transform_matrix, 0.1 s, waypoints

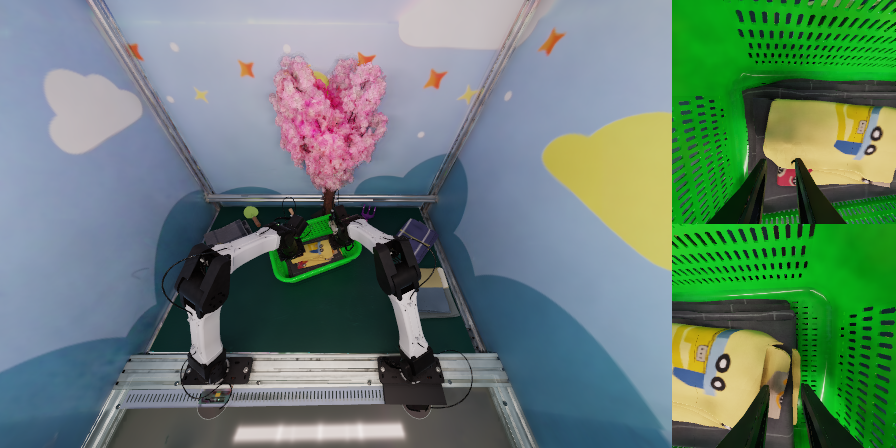R 464 -74 45, 28 21 -94, 38 -92 -9, 30. L 397 110 63, 28 2 -96, 39 -92 9, 31. Camera -56 -57 805, 65 -1 -76, -1 -100 1
right matrix: 0.879 0.383 0.285 0.464 0.334 -0.920 0.205 -0.074 0.341 -0.085 -0.936 0.045; gripper: 0.030
left matrix: 0.877 0.387 0.285 0.397 0.398 -0.917 0.022 0.110 0.269 0.094 -0.958 0.063; gripper: 0.031

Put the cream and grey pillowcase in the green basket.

right matrix: 0.867 0.400 0.298 0.469 0.338 -0.911 0.237 -0.067 0.366 -0.105 -0.925 0.046; gripper: 0.032
left matrix: 0.886 0.392 0.246 0.390 0.392 -0.919 0.051 0.117 0.246 0.051 -0.968 0.051; gripper: 0.032
